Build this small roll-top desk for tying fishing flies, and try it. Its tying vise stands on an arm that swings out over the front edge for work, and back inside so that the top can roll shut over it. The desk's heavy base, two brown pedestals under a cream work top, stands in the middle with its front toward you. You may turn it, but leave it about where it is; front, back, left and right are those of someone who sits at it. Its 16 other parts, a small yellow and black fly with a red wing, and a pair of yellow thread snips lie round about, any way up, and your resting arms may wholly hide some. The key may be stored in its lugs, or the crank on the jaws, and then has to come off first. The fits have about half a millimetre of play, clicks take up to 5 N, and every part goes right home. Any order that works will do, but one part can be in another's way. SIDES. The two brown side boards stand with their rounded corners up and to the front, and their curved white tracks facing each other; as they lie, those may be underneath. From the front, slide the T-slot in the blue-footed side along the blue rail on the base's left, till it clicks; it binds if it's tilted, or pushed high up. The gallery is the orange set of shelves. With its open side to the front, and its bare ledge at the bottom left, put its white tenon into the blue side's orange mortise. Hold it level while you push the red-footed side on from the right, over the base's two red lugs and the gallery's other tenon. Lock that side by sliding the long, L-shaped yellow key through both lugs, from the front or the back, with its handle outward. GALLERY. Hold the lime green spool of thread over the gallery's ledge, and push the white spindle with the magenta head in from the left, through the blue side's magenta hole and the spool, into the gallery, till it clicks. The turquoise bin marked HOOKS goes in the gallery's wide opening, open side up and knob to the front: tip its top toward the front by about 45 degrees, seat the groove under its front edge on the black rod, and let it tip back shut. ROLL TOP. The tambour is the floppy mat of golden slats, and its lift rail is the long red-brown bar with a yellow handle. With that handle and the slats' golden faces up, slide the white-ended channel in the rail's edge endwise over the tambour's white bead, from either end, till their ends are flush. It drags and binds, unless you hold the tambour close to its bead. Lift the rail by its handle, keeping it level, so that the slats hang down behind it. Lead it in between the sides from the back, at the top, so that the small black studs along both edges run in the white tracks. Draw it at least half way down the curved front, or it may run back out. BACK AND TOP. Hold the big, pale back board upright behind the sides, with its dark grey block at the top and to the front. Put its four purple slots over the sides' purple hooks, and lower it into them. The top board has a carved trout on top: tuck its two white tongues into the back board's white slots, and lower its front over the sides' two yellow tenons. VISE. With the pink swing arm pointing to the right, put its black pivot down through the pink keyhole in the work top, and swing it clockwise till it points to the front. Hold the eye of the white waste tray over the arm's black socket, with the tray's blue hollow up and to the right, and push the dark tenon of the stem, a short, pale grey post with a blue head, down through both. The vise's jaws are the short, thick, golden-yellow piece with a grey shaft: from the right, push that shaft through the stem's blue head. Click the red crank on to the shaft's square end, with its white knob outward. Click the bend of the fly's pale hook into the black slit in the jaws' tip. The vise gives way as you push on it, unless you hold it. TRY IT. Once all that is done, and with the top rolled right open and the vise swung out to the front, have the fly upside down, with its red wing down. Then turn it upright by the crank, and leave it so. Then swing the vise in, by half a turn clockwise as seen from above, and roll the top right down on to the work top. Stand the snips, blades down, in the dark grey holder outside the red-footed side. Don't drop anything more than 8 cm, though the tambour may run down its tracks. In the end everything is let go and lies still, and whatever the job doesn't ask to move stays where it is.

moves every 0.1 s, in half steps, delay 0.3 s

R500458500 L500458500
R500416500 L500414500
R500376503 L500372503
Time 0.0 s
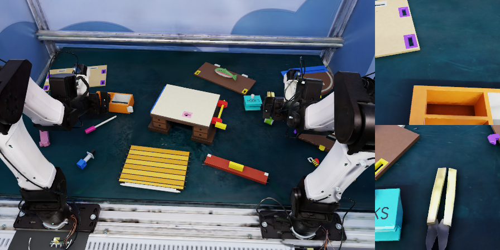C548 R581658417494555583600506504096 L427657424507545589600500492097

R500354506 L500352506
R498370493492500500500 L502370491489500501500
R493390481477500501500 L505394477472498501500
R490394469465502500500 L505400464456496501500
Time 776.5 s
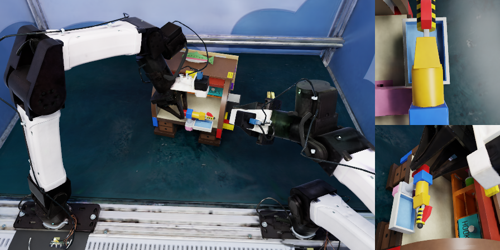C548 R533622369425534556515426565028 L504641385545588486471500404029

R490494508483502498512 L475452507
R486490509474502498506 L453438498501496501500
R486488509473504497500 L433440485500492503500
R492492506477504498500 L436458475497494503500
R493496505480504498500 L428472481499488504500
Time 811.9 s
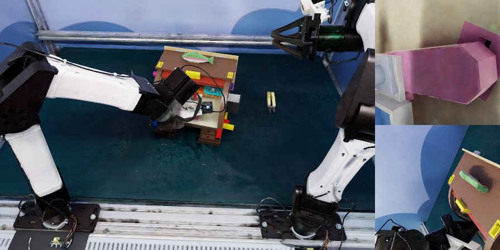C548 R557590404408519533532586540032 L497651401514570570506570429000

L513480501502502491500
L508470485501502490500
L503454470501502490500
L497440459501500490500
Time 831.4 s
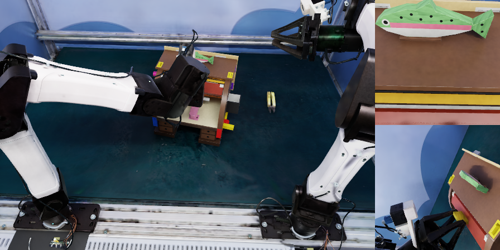C548 R557590404408519533532586540032 L507624401519540590598500479040

L495514479504498501500
L495514479
L495514479504500501500
L495516479
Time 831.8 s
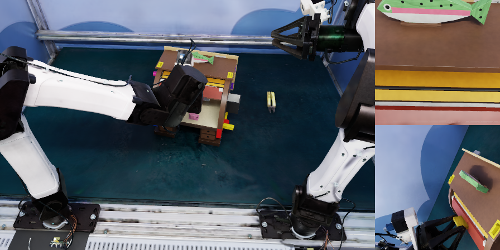C548 R557590404408519533532586540032 L506626399520537591598500479040

L496516480
L496514483501500501500
L496514483504500501500
L496516483
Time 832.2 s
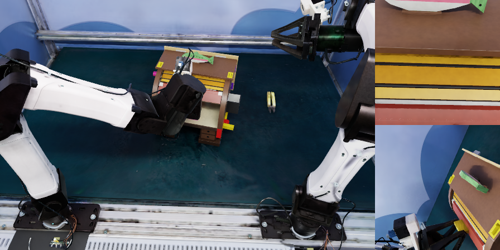C548 R557590404408519533532586540032 L506628396520535592598500479040

L496516483
L498514485503500503500
L498514487
L498510490506498500500
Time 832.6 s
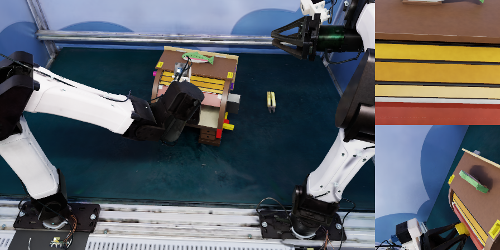C548 R557590404408519533532586540032 L505631394520532592598500479040

L500510492
L500506492
L500504494
L501502496
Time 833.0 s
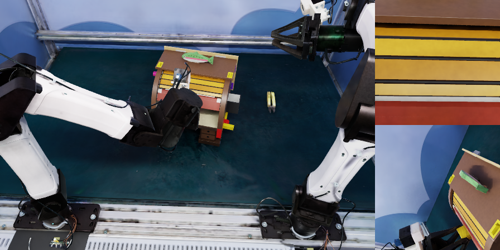C548 R557590404408519533532586540032 L505633393521531593598500478040

hold
hold
hold
hold
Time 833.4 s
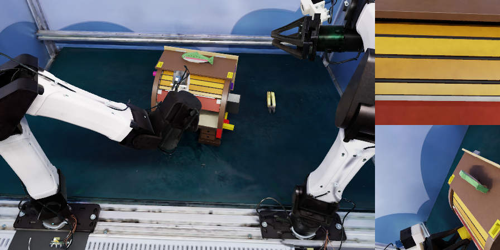C548 R557590404408519533532586540032 L505633392521531593598500478040

L500502497
L501504496504500498500
L500506494
L500508494
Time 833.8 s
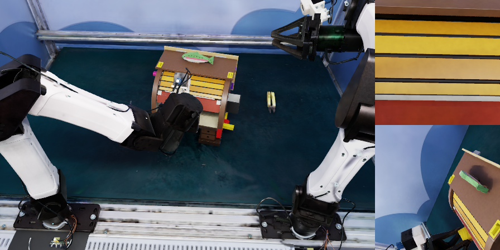C548 R557590404408519533532586540032 L504634392520531593598501479040

L501506496506500497500
L501506496506500497500
L501508496506500497500
L501508496
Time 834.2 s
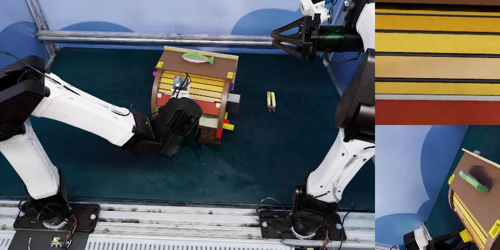C548 R557590404408519533532586540032 L504636391520530593598501479040

L501510496506502500500
L501510496
L501512496506502500500
L503510497
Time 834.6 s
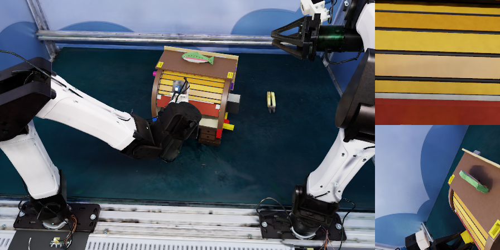C548 R557590404408519533532586540032 L504637390520527594598500480040

L501508499
L501506499506502500500
L501506499
L503508500
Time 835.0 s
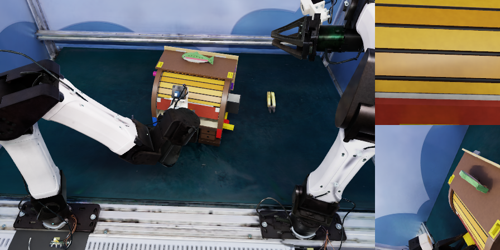C548 R557590404408519533532586540032 L504640389520525595598500480040

L503508500504502501500
L503510500
L503512500504502501500
L503512500
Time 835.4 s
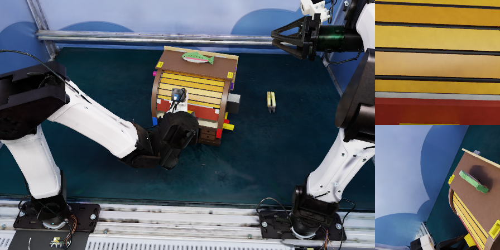C548 R557590404408519533532586540032 L504641389520523595598499480040

L503512500
L501508501504502501500
L501508501506502503500
L501508501506502503500
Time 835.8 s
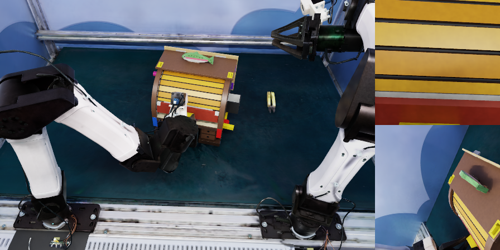C548 R557590404408519533532586540032 L504643389520522596598498480040

L503504503506502503500
L503504503506502503500
L503506503504502504500
L501508501503502506500
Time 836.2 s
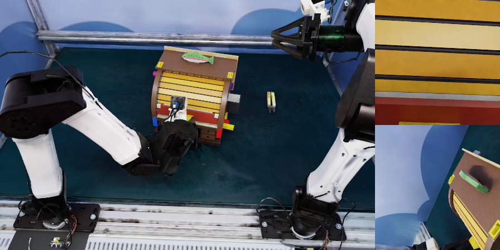C548 R557590404408519533532586540032 L504645388520520596598498480040

L500506503503502506500
L500506503505502507500
L499506501503502508500
L499506501503502508500
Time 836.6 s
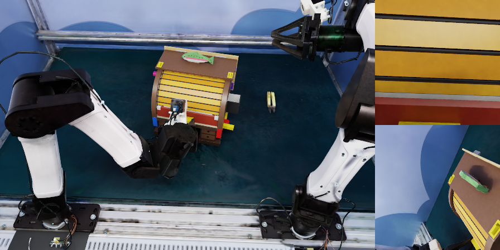C548 R557590404408519533532586540032 L504647388520520596598498480040

L499502501502502507500
L499502501502502507500
L499502501502502507500
L499502501502502507500
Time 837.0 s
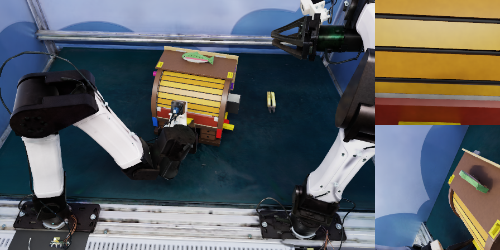C548 R557590404408519533532586540032 L504648388520519596598499480040

L499502501502502507500
L499502501502502507500
L499502501502502507500
L500500500500500503515
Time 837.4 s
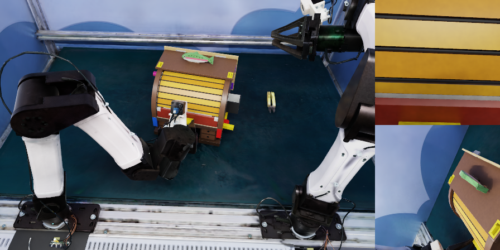C548 R557590404408519533532586540032 L504648388520519596598499479040

L500500500499500499514
L501498499498500496509
L503496500498498493500
L503494500500498492500
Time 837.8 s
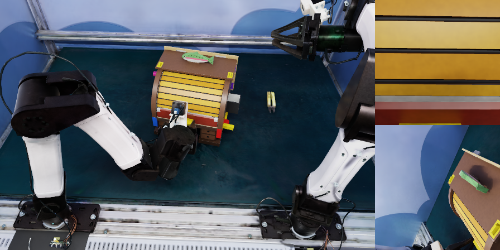C548 R557590404408519533532586540032 L503649388520519596598502479054

L501494501500498492500
L501492501500498492500
L503492500500498492500
L503492500500498492500
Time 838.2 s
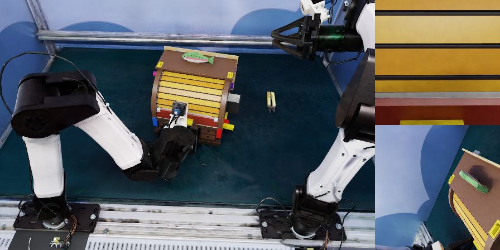C548 R557590404408519533532586540032 L503649388520519596598503479054

L501492501500500494500
L501494501
L501494501
L503494500
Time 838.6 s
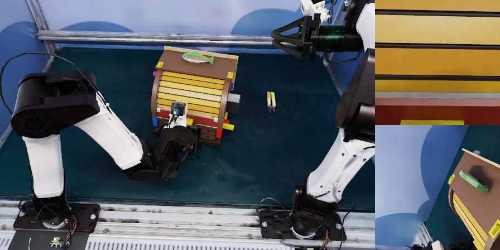C548 R557590404408519533532586540032 L503649388520519596598501479054

L503494500
L503494500
L498490485
L496488469
L489492452
L485500448
L478510456
L477512466499494504500
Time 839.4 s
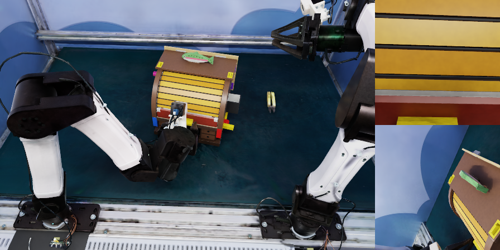C548 R557590404408519533532586540032 L504648386522519596598499478054

L476510473500494503500
L479506478500494503500
L479506481502494504500
L482506481502496504500
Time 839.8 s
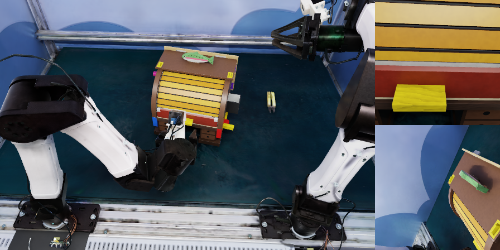C548 R557590404408519533532586540032 L503648379523519596597498477054

L482506481
L482506481
L484504485
L485502492
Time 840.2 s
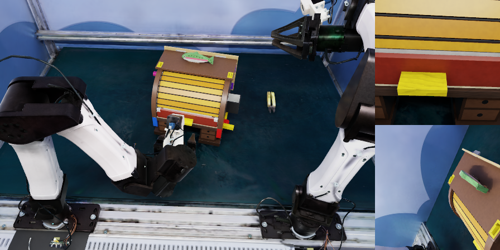C548 R557590404408519533532586540032 L502648376522519596598498478054

L484502497
L486502498
L489502498
L489502498
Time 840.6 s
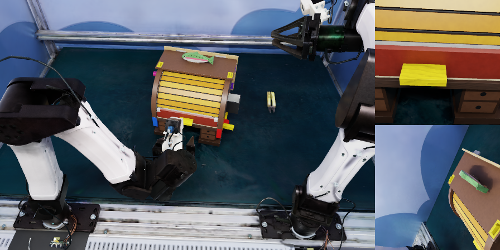C548 R557590404408519533532586540032 L502649374522519596598498478054

L491502498
L493502499
hold
hold
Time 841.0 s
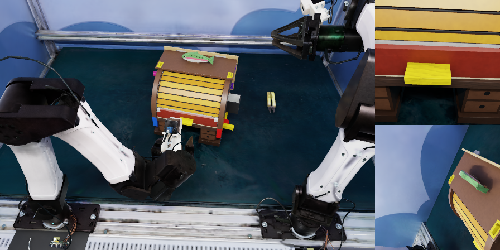C548 R557590404408519533532586540032 L501649374521519596598499479054

hold
hold
R500518508494500492515 L478484507496502502500
R502538518488500484515 L453468514492504500500
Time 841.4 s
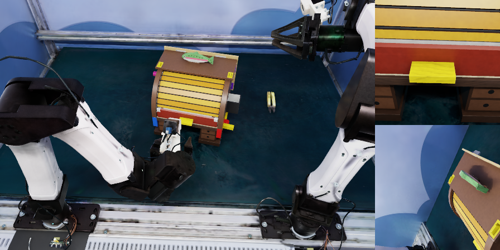C548 R557590404408519533532586540032 L500649373520519596598500480054

R504556525482500475508 L435456522489508501500
R504550522485502478500 L453472519490508502500
R507552522485504475500 L454486518488510511500
R510554522484504472500 L454492515485514516500
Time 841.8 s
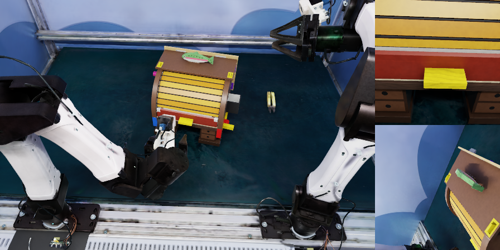C548 R557593405408522533534586538046 L495645374521519596598498479054

R511562529481504467500 L437482519484514515500
R511552526484504472500 L455486514488514513500
R514552526486506471500 L458492511487516518500
R517554526486506471500 L455500511486518522500
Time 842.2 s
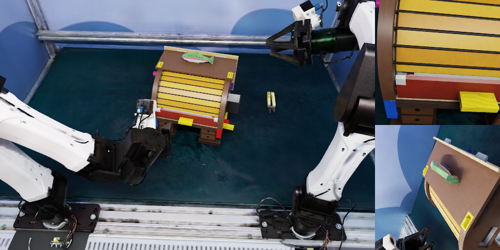C548 R557600407411534531543585531046 L485637377523523595597493478054

R517560532484506467500 L441488514483518519500
R516550528489506474500 L458494508485518516500
R518552527489506471500 L463494505484520518500
R523552529488508468500 L464488508484522518500
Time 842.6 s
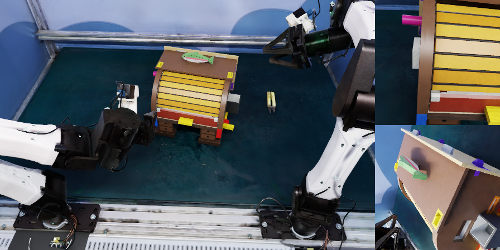C548 R558608410416547528554581523046 L475631381525526593597492477054

R524560533486508465500 L451470512485522513500
R521548527489508474500 L473466506489520506500
R527556533488510465500 L483466501489524506500
R533564538487512458500 L482470502486528509500
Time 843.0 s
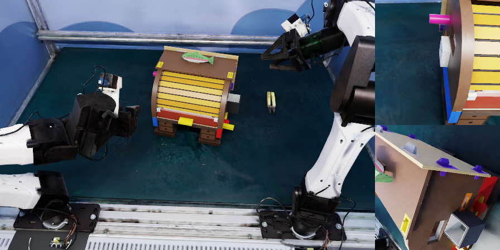C548 R560615413423559526564575517046 L464629383525533591597495475054

R538578545483512450500 L472468507488522508500
R545586549483516444500 L480462504492524503500
R553584548484518443500 L503468497494528503500
R558578549489520441500 L510474495496526502500
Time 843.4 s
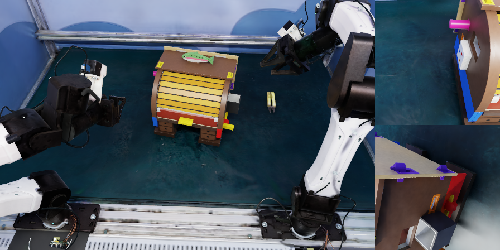C548 R562624416434572522575566510046 L455624386525539589597496475054

R562568551491520441500 L511478497497522500500
R559562548493520442500 L511474499500518500500
R550544540496516453500 L513472501501516499500
R546536536499516459500 L514472502504514498500
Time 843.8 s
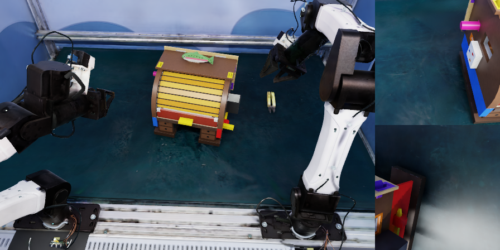C548 R568638422458589517590543500046 L450621386529543585595496470054

R543528533501514463500 L516474503506512497500
R540526533501514466500 L514476505506510497500
R533522530501512472500 L513474506506508497500
R530518527502512474500 L510474507506506497500
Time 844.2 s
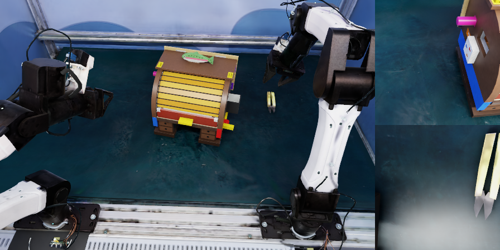C548 R573644426475595516596526495046 L450621386531545584594496467054

R527514524503510476500 L510476507506506497500
R525512526503510476500 L507482504506504497500
R521512524503508479500 L504488504
R521512524502508480500 L503492503
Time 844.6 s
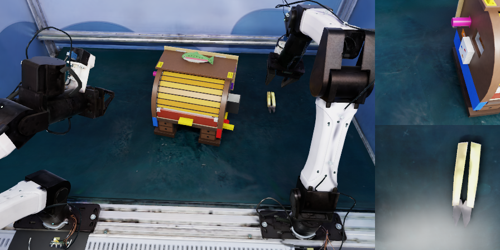C548 R576647428486598515598515491046 L451620386534544583593495465054

R524512524502510480500 L500494503
R521510522503508484500 L500496503
R518506516504506487500
R513504512504506490500
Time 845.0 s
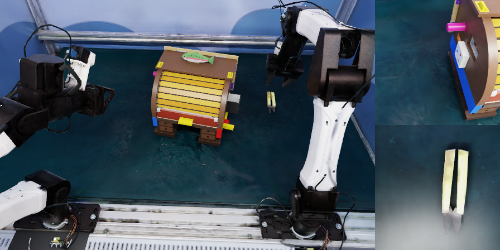C548 R578649430493599515599508490046 L452618386535543583593495463054

R511504512502506491500
R509504511502504491500
R509504511502504491500
R508504510503504494500
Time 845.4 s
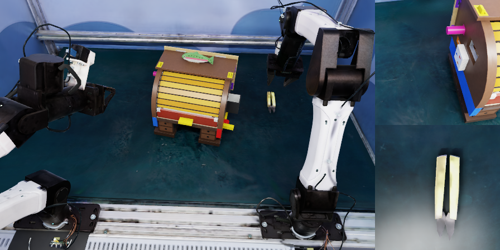C548 R579649431497599516599505488046 L452618386536542583593495463054

R506504508
R504502504
R503500503
hold
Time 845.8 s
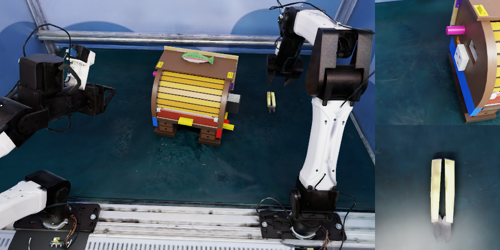C548 R580650431499599516599503487046 L452618386536542583593495463054

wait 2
R502518510493500502500
R505538518487500502500
R505556521479500502500
R505566512475500504500
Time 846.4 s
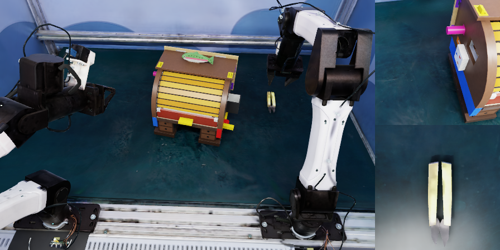C548 R580650432500599517599502486046 L452618386536542583593495463054

R502564507472500504500
R503554503475500504500
R503536494480500504500
R504530487480500504500
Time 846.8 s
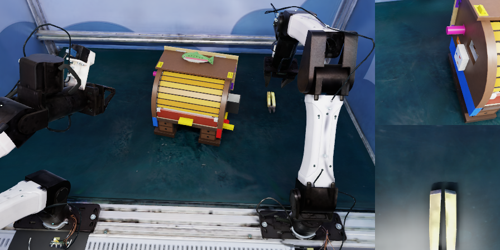C548 R580660440500600510599501486046 L452618386536542583593495463054

R505524486482500505500
R504522490485500505500
R503526481485500505500
R503524479485500505500
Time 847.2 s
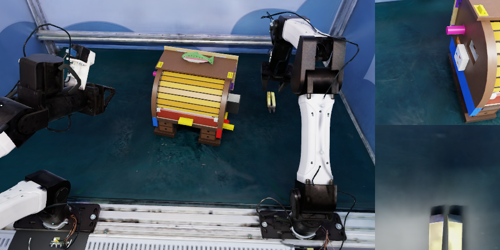C548 R580665442500600504599500486046 L452618386536542583593495463054

R503520481486500506500
R503520484488500505500
R503522481486500506500
R503522481486500506500
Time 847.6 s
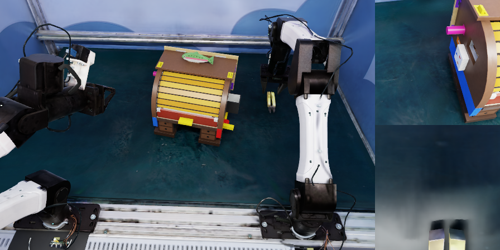C548 R580668442500600500599500486046 L452618386536542583593495463054

R503516481489500506500
R503510481490500505500
R502506480490500505500
R502504480490500505500
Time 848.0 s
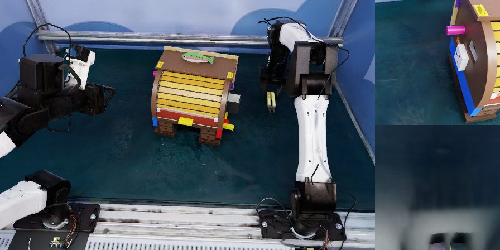C548 R581671443500600498599500486046 L452618386536542583593495463054

R503504481490500505500
R502504483492500506500
R502506486493500505500
R501504487494498503500
R500504492
